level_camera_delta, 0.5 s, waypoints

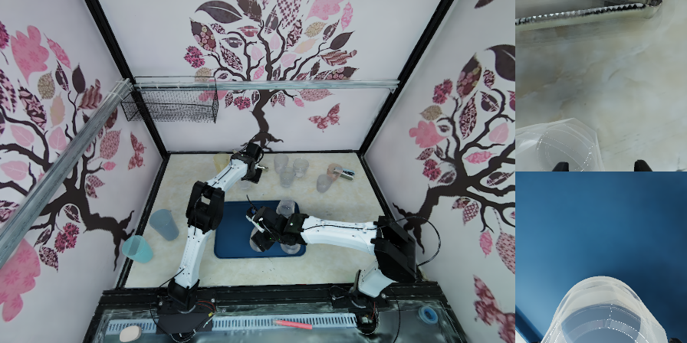R 19 784 341, -39 86 33, 66 1 75, 69. L -22 799 640, 10 90 43, 94 6 -33, 37. Camera 878, 1 76 65, 100 -1 0

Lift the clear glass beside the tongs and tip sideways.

R500508499500499500515 L501501500500500500463
